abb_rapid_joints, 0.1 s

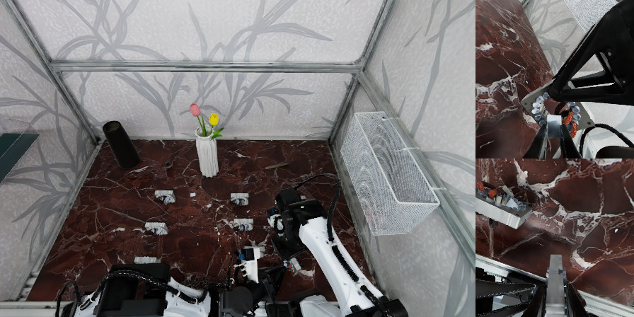R joints 14 65 52 -77 0 -13, 156 -267 120, -1 0 -100, 44 -90 0, 22. L joints -88 128 64 58 -34 -59, 112 -245 98, 58 -80 -13, -40 -42 82, 14. Camera -102 -110 867, 64 -1 -76, 0 -100 1
T_ROB_R: MoveAbsJ [14.4,65.3,52.3,-77.5,0.5,-13.1], vmax, fine, tool0;
T_ROB_R: g_MoveTo 22.2;
T_ROB_L: MoveAbsJ [-87.8,128.5,63.9,58.0,-34.4,-59.1], vmax, fine, tool0;
T_ROB_L: g_MoveTo 13.8;

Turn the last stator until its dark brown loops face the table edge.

T_ROB_R: g_MoveTo 12.0;
T_ROB_L: MoveAbsJ [-87.3,129.5,66.1,55.9,-33.9,-59.0], vmax, fine, tool0;
T_ROB_L: g_MoveTo 12.5;
